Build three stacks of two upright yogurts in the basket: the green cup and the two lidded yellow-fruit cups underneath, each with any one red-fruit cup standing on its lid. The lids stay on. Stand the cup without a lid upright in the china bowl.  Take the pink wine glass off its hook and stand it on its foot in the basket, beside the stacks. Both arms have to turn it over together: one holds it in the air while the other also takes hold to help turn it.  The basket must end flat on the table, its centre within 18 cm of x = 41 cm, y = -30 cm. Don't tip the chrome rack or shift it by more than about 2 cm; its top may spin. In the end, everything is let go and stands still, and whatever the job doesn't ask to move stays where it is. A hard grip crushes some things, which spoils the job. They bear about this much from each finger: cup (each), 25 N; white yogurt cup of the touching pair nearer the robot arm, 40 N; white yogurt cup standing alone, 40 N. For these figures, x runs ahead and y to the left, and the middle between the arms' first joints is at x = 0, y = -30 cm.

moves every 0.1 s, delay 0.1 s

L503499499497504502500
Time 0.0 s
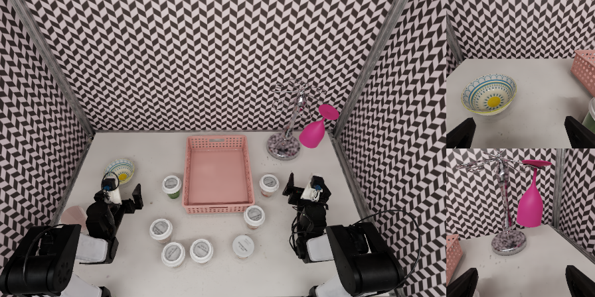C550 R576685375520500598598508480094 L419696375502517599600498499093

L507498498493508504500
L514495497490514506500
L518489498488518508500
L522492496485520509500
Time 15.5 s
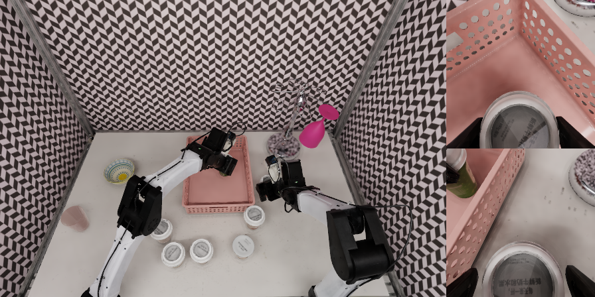C550 R548709384473573563592500539094 L508708408534580549583500444072

hold
R500501499500500500495 L499500499500500500521
R500501499500500500495 L499500499500500500521
R500500499500500500494 L499499499500500500513
R500500499500500500494
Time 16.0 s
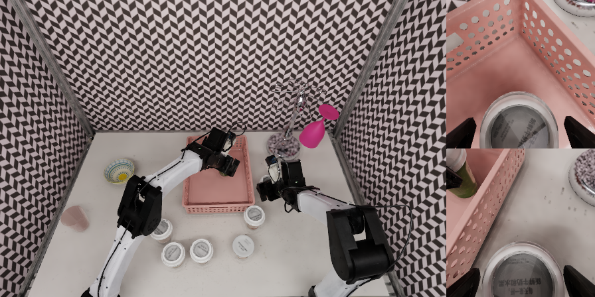C550 R548709384473573563592500539089 L508708408534580549583500444092

R500500499500500500494
R500500499500500500494
R500500499500500500494
R500500499500500500494 L500497500
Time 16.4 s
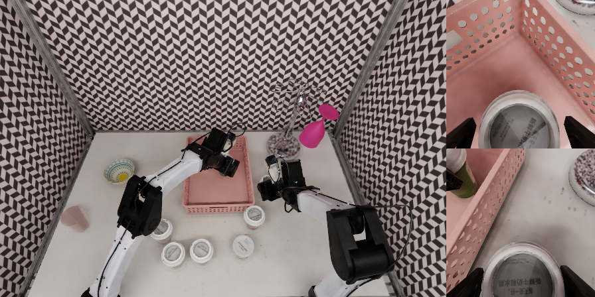C550 R548709384473573563592500539079 L508708407533581549583500444092

R500500499500500500494 L500496501
R500500499500500500494 L500496501
R500500499500500500494 L500496501
R500500499500500500494 L500496501
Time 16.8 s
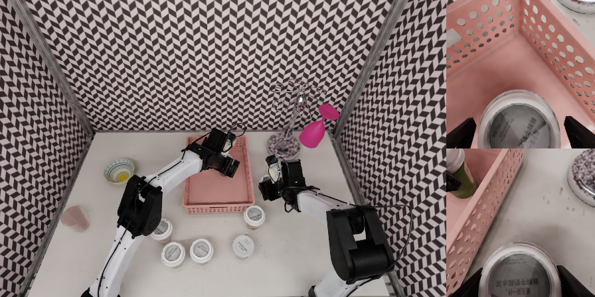C550 R548709384474573563592499539073 L508709407533581549583500444092

R499497499500500500495 L501481502502500499500
R500493499500500500495 L502466503504500498500
R500490499500500500507 L502457504505500497500
R500484499 L496453493504501498500
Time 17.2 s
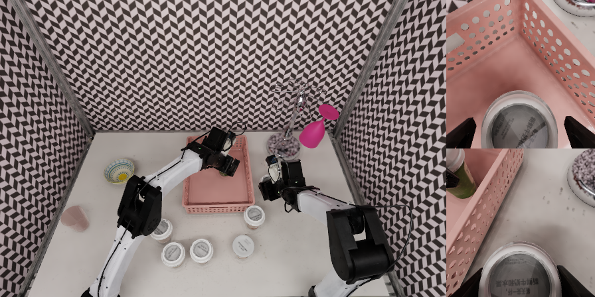C550 R548709384474573563592499539073 L509705408534579550583500444092

R500478499 L489454480501501500500
R499476501 L487461477
R499468505 L484472470498501501500
R500461508503499501500 L482486464497502502500
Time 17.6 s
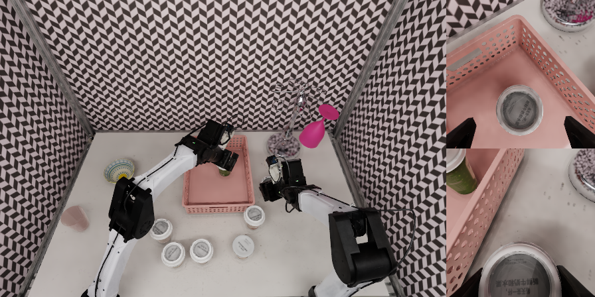C550 R548708382474575561592500539073 L506693404535578552583500444092

R500463508504499501500 L485498469496501503500
R502461510504498501500 L486497470
R503462510504498501500 L486494469501502500500
R500459512503497501500 L482495463
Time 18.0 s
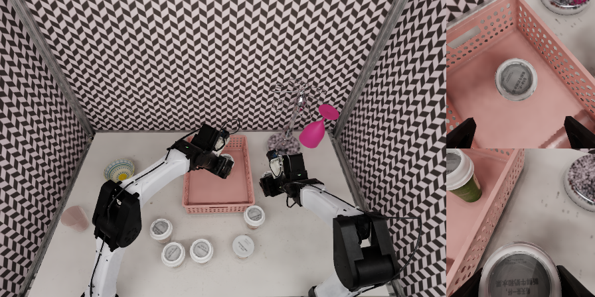C550 R548701383474575560592501539073 L499694392533582547582500443092

R497456512504497501500 L483490465503501498500
R492456511504497501500 L486487468504501497500
R490458509503497501500 L486490468504501497500
R487461507502497501500 L486492468503501498500
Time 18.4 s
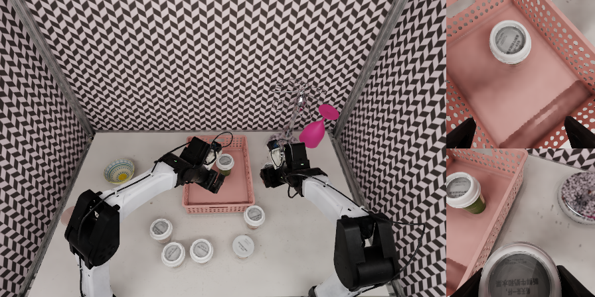C550 R548691387473574562592500540073 L493693379533582546581500442092

R483464507502497500500 L485494467503501498500
R482471506501497500500 L485494466503501498500
R484478506 L485495465503501498500
R486486506 L485495466502502498500
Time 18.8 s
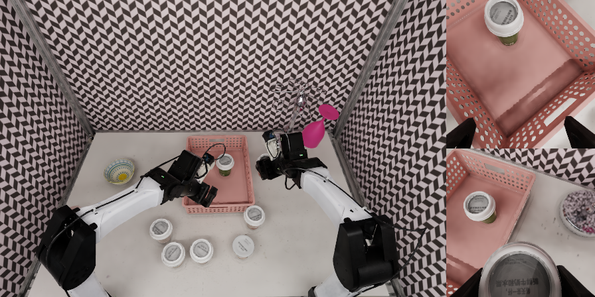C550 R541682389470573562590500544073 L487693366534582546580500441092

R486490506 L485495466502502498500
R485490506 L484496466
R484488508 L484497464
R484488509 L484498463501501500500
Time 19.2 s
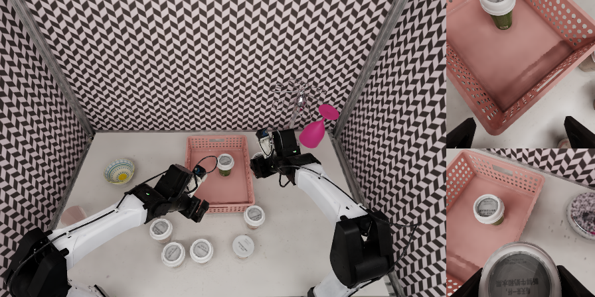C550 R537682389470574560589501545073 L482692356536581547579500439092

R484489510503501501500 L482499463
R484491509 L480501462
R484491510503501501500 L478503461498500501500
R483489511503501501500 L477504461
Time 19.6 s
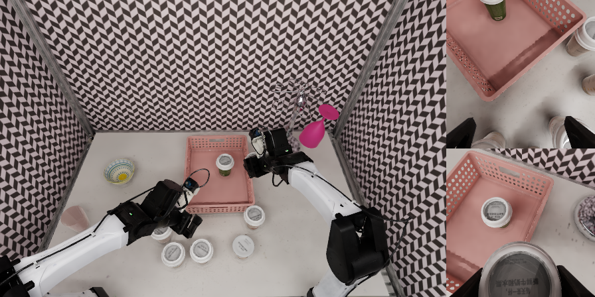C550 R532683389470575559589501545073 L477689344539578549578500437092

R482488512504501501500 L476506460497500503500
R482489512504501501500 L476507460497500503500
R482491511504502501500 L475508459497499504500
R483491512504502501500 L474509460497499504500
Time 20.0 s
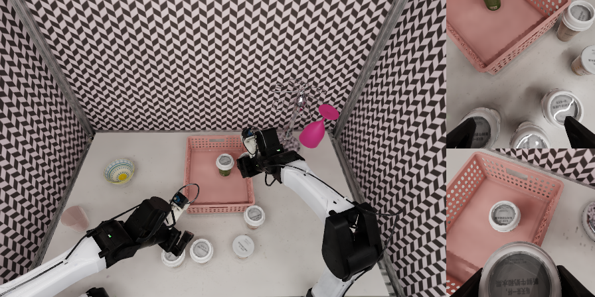C550 R525684389469576558589501546073 L471688330541577548577499436092

R483489513504502501500 L475509462497498504500
R488487513505502502500 L479510473496498505500
R489486513505502502500 L480512477496497505500
R491487511505502502500 L481513479496497505500
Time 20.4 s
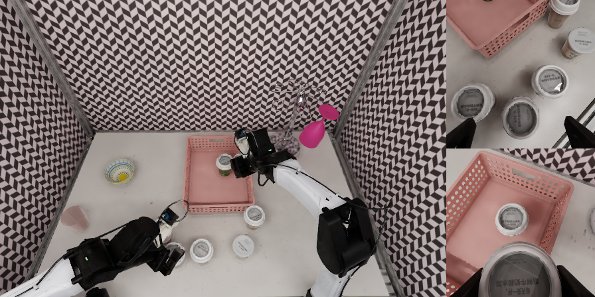C550 R521685390470576558589501546073 L466687320542577548576499435092

R490488512505501502500 L482513478497498505500
R490487512505501502500 L484510481498498504500
R492486512505501502500 L487510489498497505500
R492485512506501502500 L488513493498497505500
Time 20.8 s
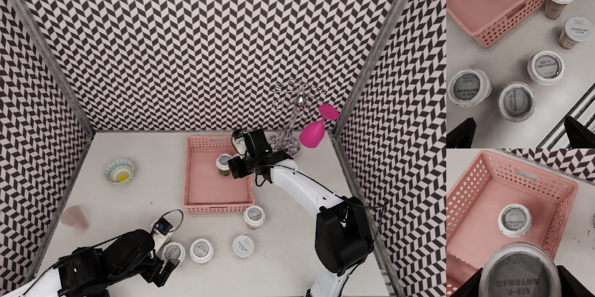C550 R519686390470576557589501546073 L464688314543577547576498435092

R492486512506501502500 L490514495498497505500
R491486512505501502500 L491516494498498504500
R490487512505501501500 L493515494498499504500
R490487512505501501500 L493514495499499503500
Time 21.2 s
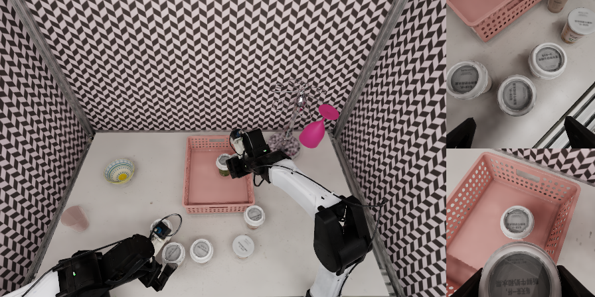C550 R518686391470576558589501546073 L462691312541578547577499436092

R491487511505501501500 L494512495499499503500
R494487510504501502500 L495510497499499503500
R496487511504502502500 L496507499500499503500
R497487510505502502500 L496506500500499503500
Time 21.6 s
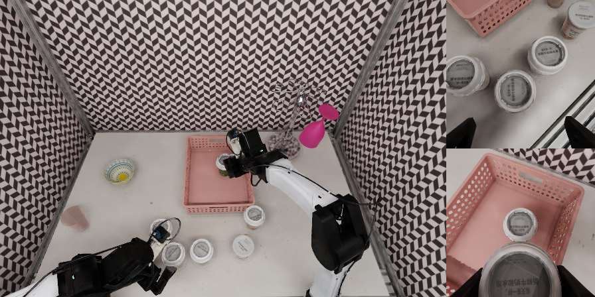C550 R516686391470576558589500546073 L462693311541578547576498435092

R497487510505501502500 L496506500500499503500
R497487510505501502500 L496505500
R497488509504501501500 L496505500
R498490507503501501500 L497504500
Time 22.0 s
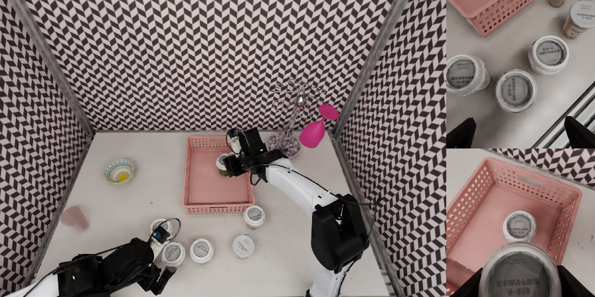C550 R516684392469574560589500545073 L461693311540578547577499436092

R499496504 L497504499
L498503499
R500503499 L498503499
R500502499 L499502500
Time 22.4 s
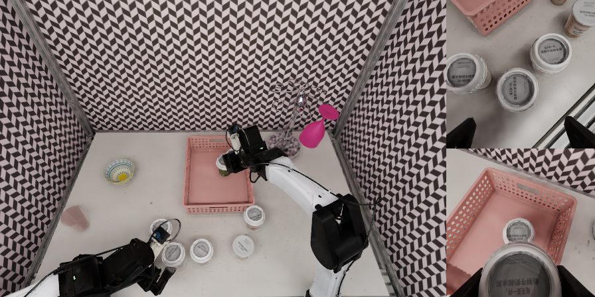C550 R515682394469573561589500545073 L461694311539579547577500436092

hold
hold
hold
hold
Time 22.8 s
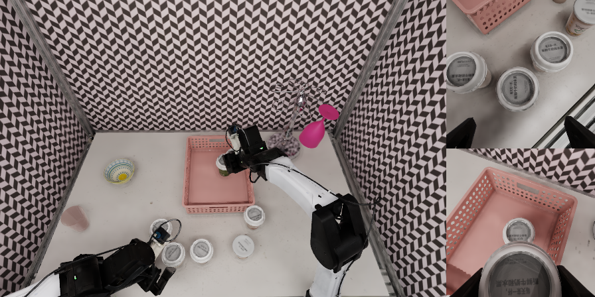C550 R515682394469573561589500545073 L461694311539579547577501436092

hold
R496501507 L502507504
R492501515 L503514508
R487501525 L510522513
R486501526 L518521514501502497500
R489501521 L523515514501503495500
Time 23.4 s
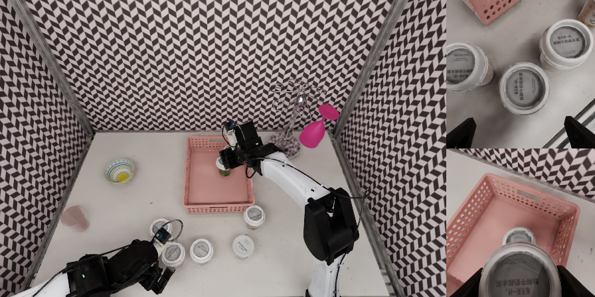C550 R511683401469572562589500545073 L460703313533582546578503438092

R492502515 L523509514502503494500
R494503511 L521503515503502493500
R495504509 L519502513503503493500
R497504505 L515499510503503494500
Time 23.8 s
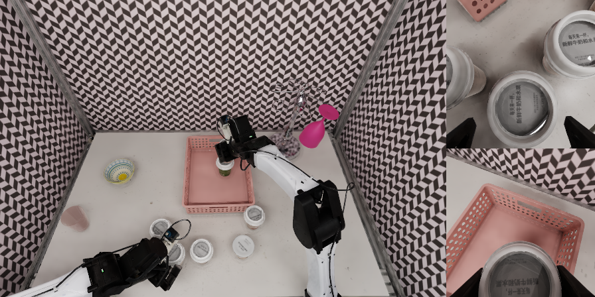C550 R508683406469572562589500545073 L463708316533583545578503438092

R499506502 L513498509503503494500
R500506501 L512499508502502495500
R500506502 L511501507502502496500
R500507501 L510499505501502496500
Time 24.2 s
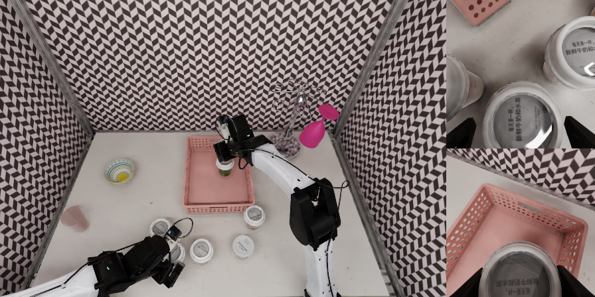C550 R508685408469573561589500545073 L465710318534582546578502437092

R500507501 L508496504502502496500
R500505501 L507495504502502496500
R500507501 L507495503501502496500
R500507500 L506495502501502497500
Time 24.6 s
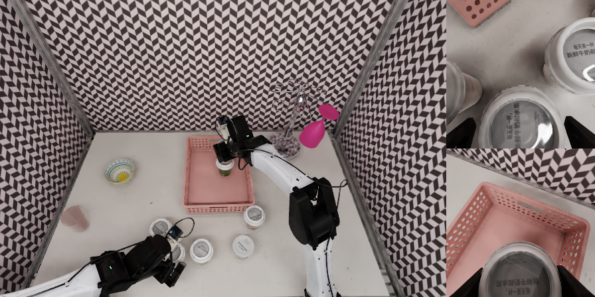C550 R507686408469573561589500545073 L466710319535581546578502437092

R501508499 L506495502501502497500
R501508499 L505496501501502497500
R501509498 L504496501
R501509498 L503497501
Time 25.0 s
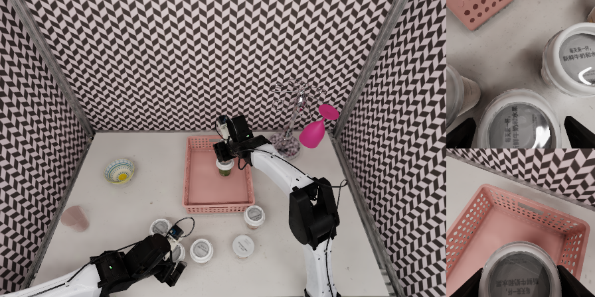C550 R507686408469572562589500545073 L467710319538580546577501436092

R501508498 L501498501
R501507498
R501505499
R500502500
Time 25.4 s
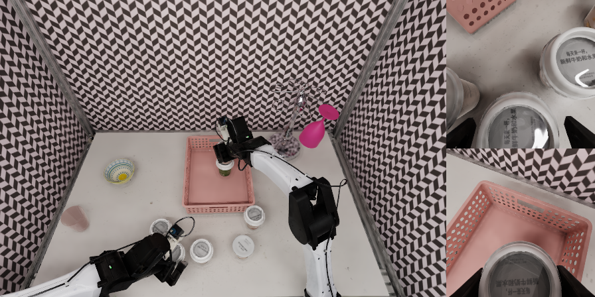C550 R508687408469573561589500545073 L467709319539580546577500436092

hold
hold
hold
hold
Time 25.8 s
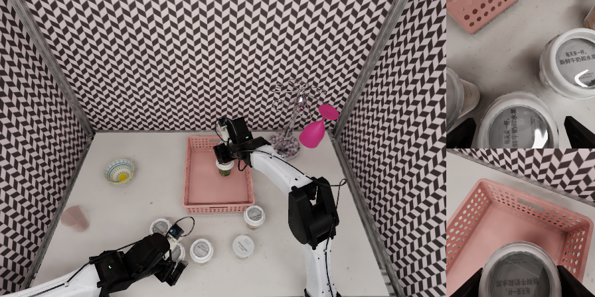C550 R508688408470573561589500545073 L467709319539580546577500436092

hold
R500499500501500500522 L500500500500500500495
R500498500501500500522 L500500500500500500495
R501499499500500500513 L500500500500500500494
R502501497 L500500500500500500494
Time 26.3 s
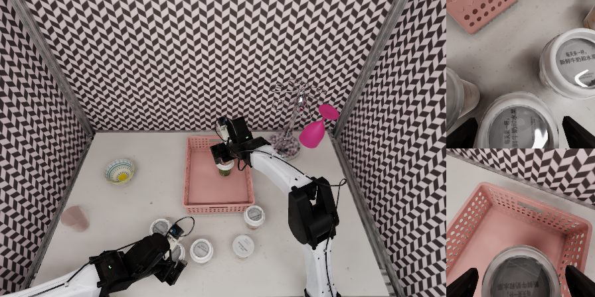C550 R507687409469572562589500545094 L467709319539580546577500436087

R502502497 L500500500500500500494
R502502497 L500500500500500500494
R502502497 L500500500500500500494
R502501497 L500500500500500500494
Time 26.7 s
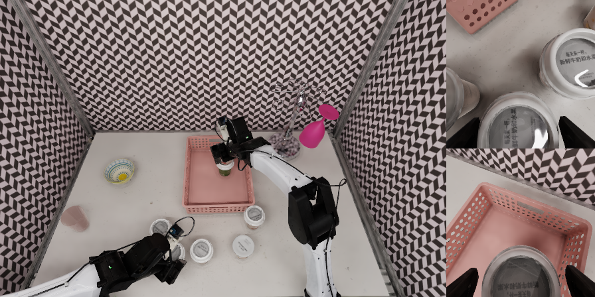C550 R507687409469572562589500545094 L467709319539580546577500436078

R501501497 L500500500500500500494
R501501498 L500500500500500500494
L500500500500500500494
L500500500500500500494
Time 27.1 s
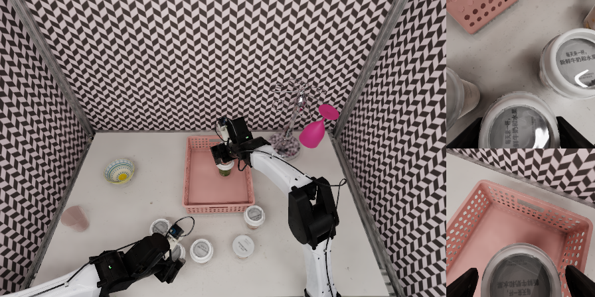C550 R508688408470573561589500545094 L467709319539580546577500436072

R499483501502500501500 L500493500500500500495
R499468503504500502500 L500486500500500500495
R498456505506500503500 L500480500500500500507
R500450492506497503500 L501466500500499500500
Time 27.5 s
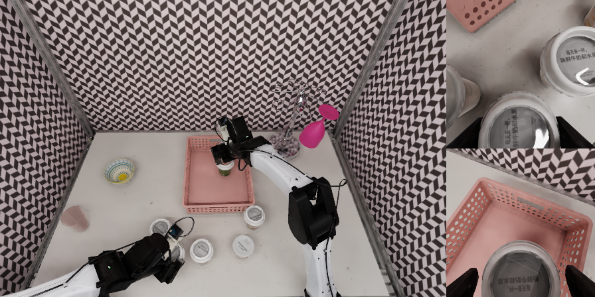C550 R507685408470573561589500545094 L466708319538581545577500436072

R505454477503495501500 L502455501
R508466462500493500500 L500448500501498499500
R508478454499492499500 L496449499501497500500
R504491464498493499500 L493466497500496501500
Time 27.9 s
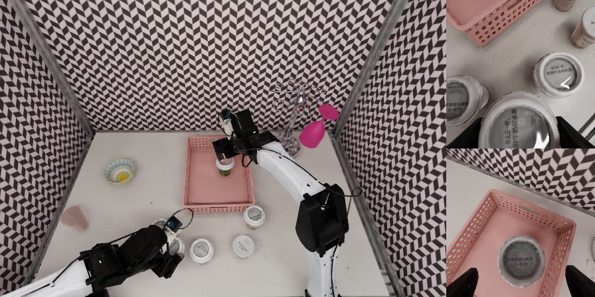C550 R511674400468572562588500547094 L468694320540579547577499436072

R501501465499492499500 L495472505499496502500
R500505465500491500500 L499473514499496503500
R502506458500491500500 L506471524500496502500
R500496460503490502500 L512472531
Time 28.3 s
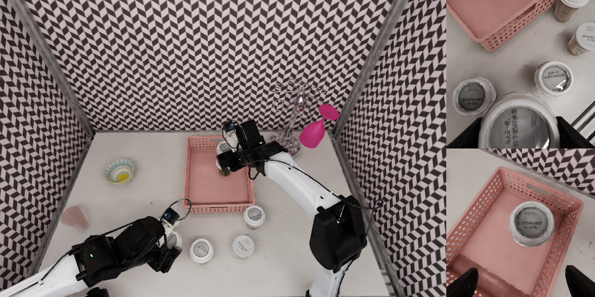C550 R513679386467577555585500552094 L467686323536580548580501440072

R498490463506490504500 L515480532
R499492464506490504500 L517484533500500499500
R499496464505490503500 L521485535
R499497464505489503500 L524484537503501497500
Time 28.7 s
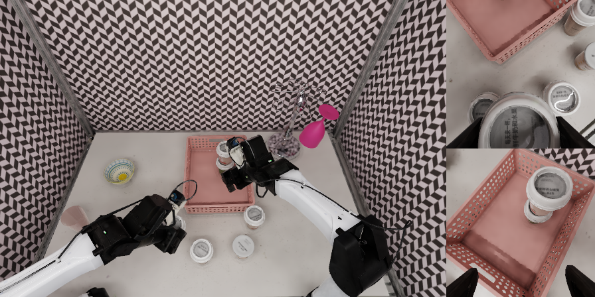C550 R515680373462576553581500558094 L470684333532583546582501442072

R500498463505489503500 L525484539504501496500
R501498463505489503500 L525485539504501496500
R501497463505488503500 L525486540504501496500
R500496463504488503500 L526487540504501496500
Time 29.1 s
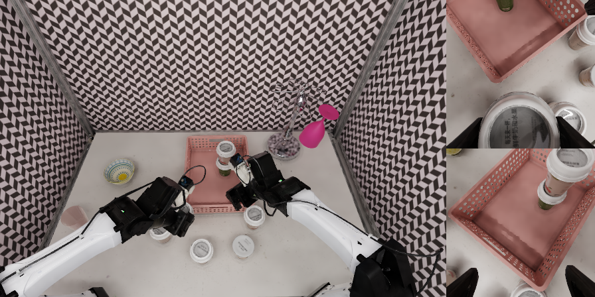C550 R518682361458576550577500564094 L475683342531583546582501443072

R500498462504488502500 L527487540504501496500
R500499460503488502500 L527487540504501496500
R498503458502487501500 L528488539504500496500
R496505458501487501500 L528489539504500496500
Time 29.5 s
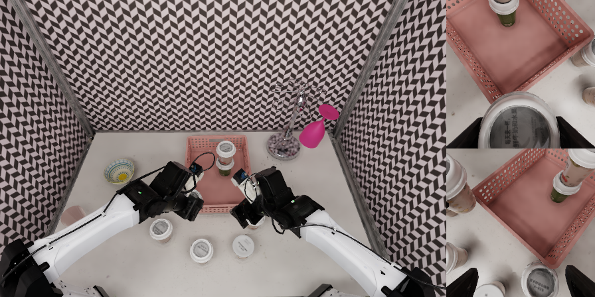C550 R519683347451573547569500572094 L482683355531583547582501443072

R492507458500487501500 L529490537504500497500
R489509458500488500500 L530490537503500497500
R484509459500489500500 L532491535503499497500
R481508462500490500500 L533492533503499497500
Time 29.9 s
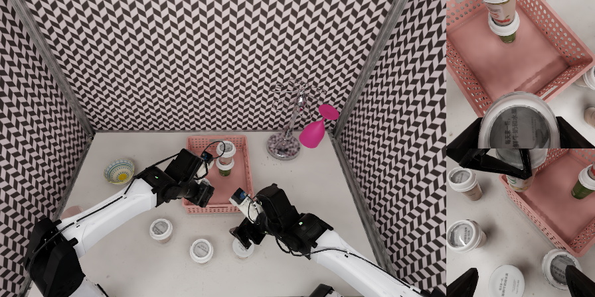C550 R516685332444573540558500582094 L490682365532582547582501443072

R479508468500493500500 L534495528502498498500
R477508472500495500500 L536497524502498498500
R476508477500496501500 L536498520502497499500
R476506483501498502500 L534499514
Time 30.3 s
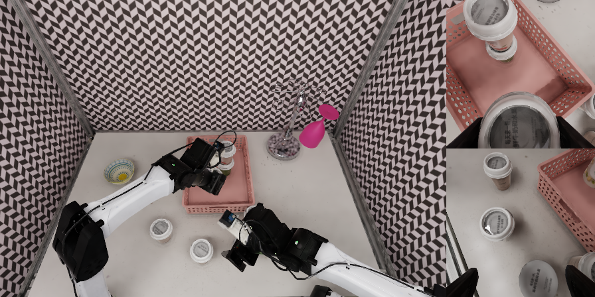C550 R508689319441574532547500588094 L500683374533581549583500444072

R480505490501500502500 L527500510
R483507497502501502500 L520499508500497500500
R485507502502501503500 L515499507500496500500
R487508504502501503500 L514499507500497500500
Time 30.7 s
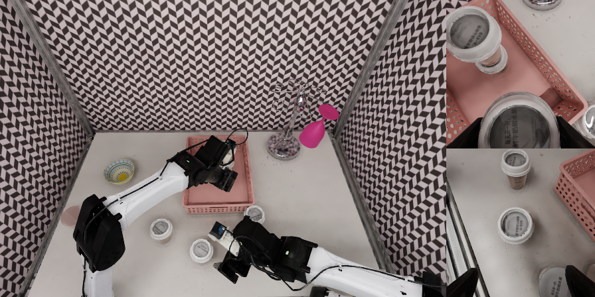C550 R504692315440574530545500589094 L507683377533581549583500444072

R487507504502501503500 L513500505
R488504503502500503500 L512501504
R488503503502500503500 L512500504
R489503503 L512500504
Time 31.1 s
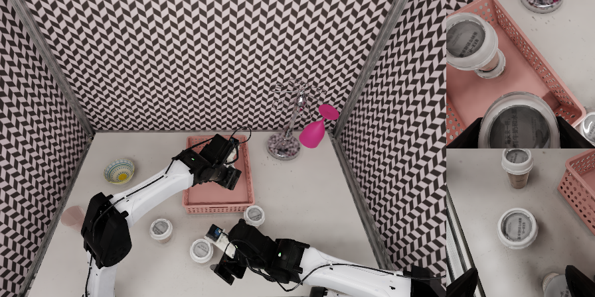C550 R501695315440574530545500589094 L509684378532581549583500445072

R489505503 L513499504501498500500
R491504503 L511499503
R493502503 L508499503
R494499503 L506499502
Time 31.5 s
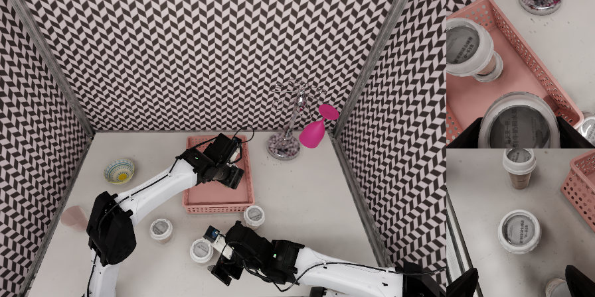C550 R500696315440574530545500589094 L511684379532581549584500445072

R495498502 L505499502
R496499502 L505499502
R496499502 L506499502
R497500502 L505499502
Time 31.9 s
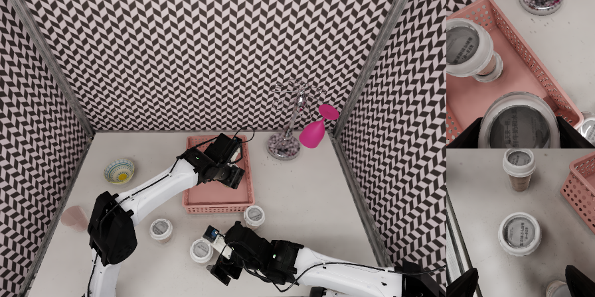C550 R499696316439573531545500589094 L511683379532581550584500446072

R498500501 L503500501
hold
hold
hold
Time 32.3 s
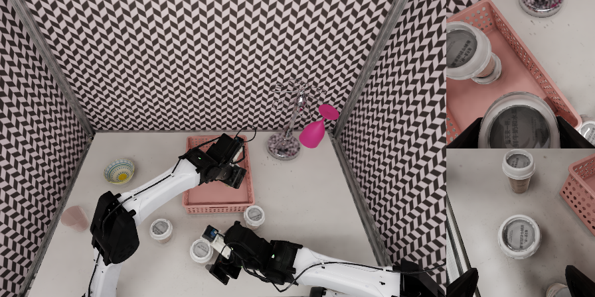C550 R498696316438572531545500589094 L512684379531581550584501446072

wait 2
R495507502 L503504504
R489514505 L506507508
R480523509 L509518513
R474527512 L510527516
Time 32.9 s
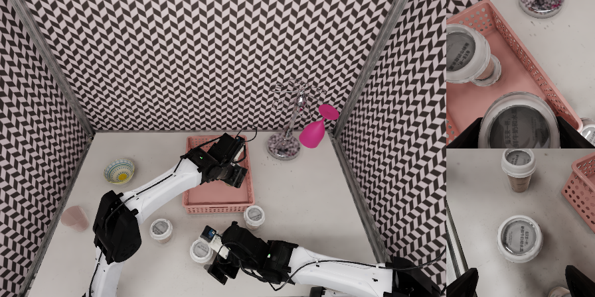C550 R496701317440574531545500589094 L514686381531581550584501447072

R474521513 L509534516
R477512512502500504500 L509533514
R482502509502500505500 L507524512503500497500
R486498508502500504500 L504523508502500497500
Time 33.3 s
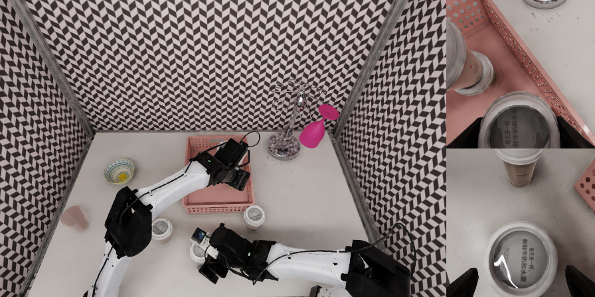C550 R490709320441575530545500589094 L517696383530582549584501446072

R488498506501500504500 L502522507
R489498506501500503500 L501522506
R490497505 L500521505
R492496504 L499519504
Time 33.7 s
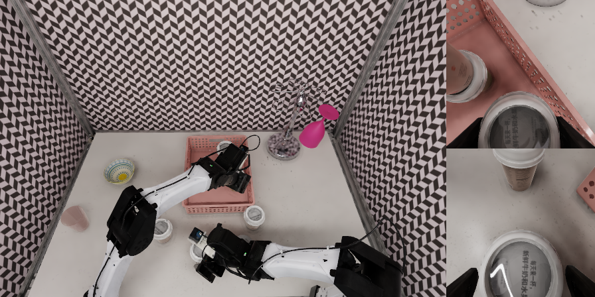C550 R489711321440574530545500589094 L518701384531581550584501446072

R493494504 L499516504
R494493504 L498515503
R495494503 L498515503
R495494503 L497516502
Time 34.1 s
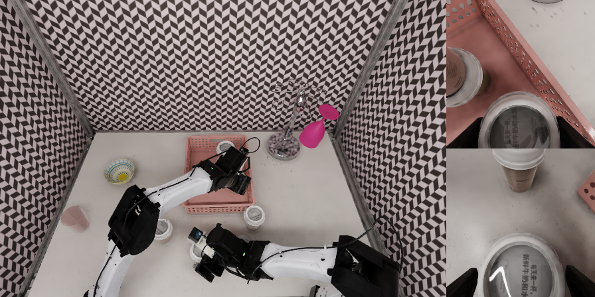C550 R488711321440574531545500589094 L518703385531580551584501447072

R495494503 L497516502
R496495503 L496513501
R498497502 L496511502
L497509502
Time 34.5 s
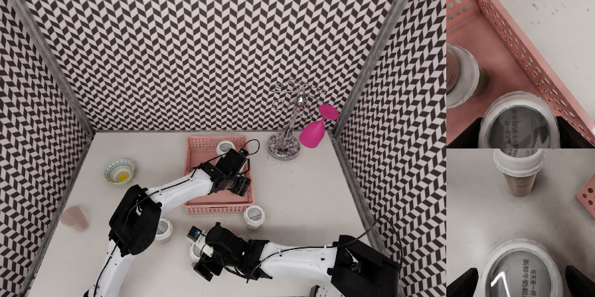C550 R487710321439573531545500589094 L518706385532580551584501447072

L497508502
L496508501
L496508501
L496507501
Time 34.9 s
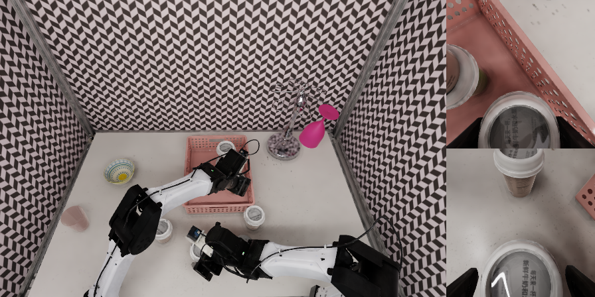C550 R487710321439573531545500589094 L518707385531580551585500447072

L498504501
hold
L502500499
L501501498
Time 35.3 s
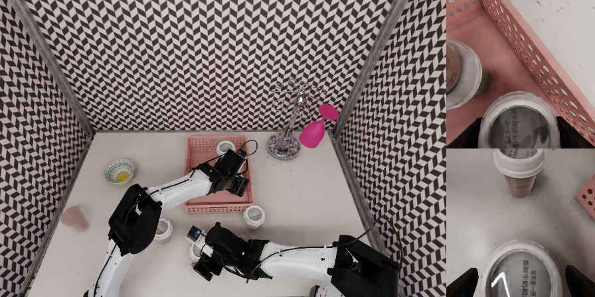C550 R487710321439573531545500589094 L517707386532580551585500447072

L501501498
hold
hold
hold
